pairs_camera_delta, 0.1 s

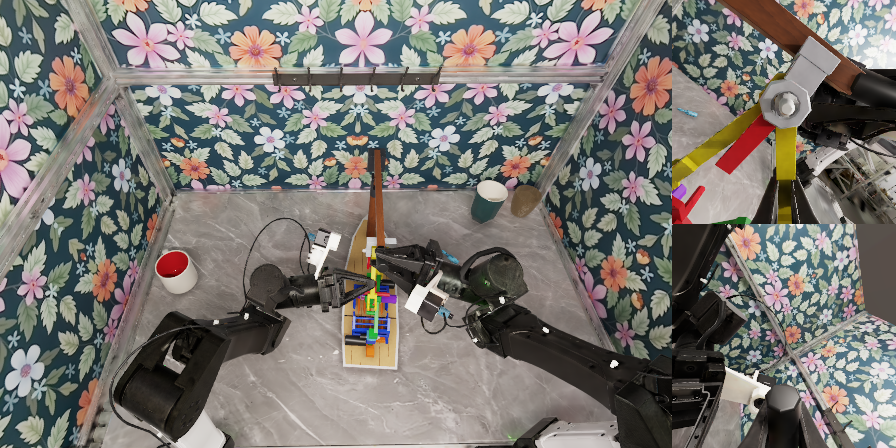R 76 61 663, -96 -28 -7, 28 -86 -43, 19. L 60 112 739, 99 -13 -7, -6 8 -100, 11. Camera 900, 0 -63 -78

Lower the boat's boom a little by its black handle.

R: position x=+2 y=+6 z=+2 rotation rx=+0.9 ry=-0.2 rz=-0.9 grip=-12 | L: position x=+0 y=+1 z=+2 rotation rx=-0.4 ry=-0.3 rz=-0.2 grip=-11
